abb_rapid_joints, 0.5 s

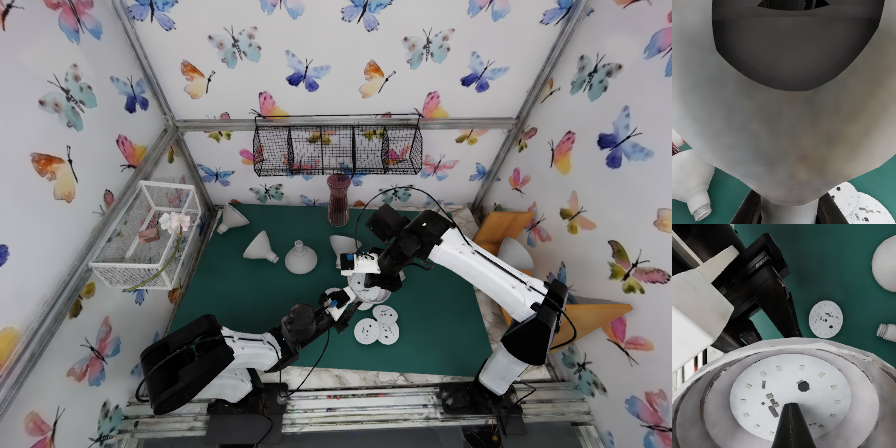R joints 47 99 101 -76 -16 -44, 216 -6 242, -2 40 -92, 100 5 0, 0. L joints -54 75 11 61 -2 11, 212 22 182, 60 -80 -5, -79 -59 -20, 33. Camera -149 81 885, 66 0 -75, 0 -100 1
T_ROB_R: MoveAbsJ [47.0,98.6,101.2,-76.4,-16.2,-44.3], vmax, fine, tool0;
T_ROB_R: g_MoveTo 0.0;
T_ROB_L: MoveAbsJ [-54.1,75.0,10.5,61.2,-1.8,10.9], vmax, fine, tool0;
T_ROB_L: g_MoveTo 33.2;

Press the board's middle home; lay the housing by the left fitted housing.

T_ROB_R: MoveAbsJ [47.3,101.5,100.5,-76.1,-17.2,-44.4], vmax, fine, tool0;
T_ROB_L: MoveAbsJ [-53.9,74.3,10.2,65.4,-1.3,10.8], vmax, fine, tool0;
T_ROB_L: g_MoveTo 0.0;
